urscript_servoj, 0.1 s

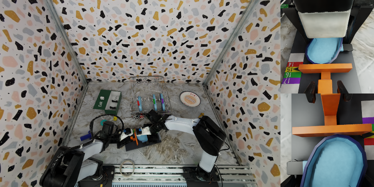R joints 47 108 63 -29 -26 -51, 205 19 31, -14 48 -86, 97 22 -3, 86. L joints -17 71 13 7 47 40, 185 120 56, 21 -83 -52, -97 -25 2, 30. Camera -110 67 870, 64 -1 -77, 1 -100 2
servoj([0.8133, 1.8770, 1.0951, -0.5124, -0.4598, -0.8946]) # right
rq_move(20) # right
servoj([-0.2889, 1.2407, 0.2233, 0.1268, 0.8265, 0.7067]) # left
rq_move(174) # left

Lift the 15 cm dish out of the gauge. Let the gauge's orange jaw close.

servoj([0.8133, 1.8770, 1.0951, -0.5139, -0.4598, -0.8946]) # right
servoj([-0.2910, 1.2373, 0.2205, 0.1383, 0.8257, 0.7019]) # left
rq_move(172) # left
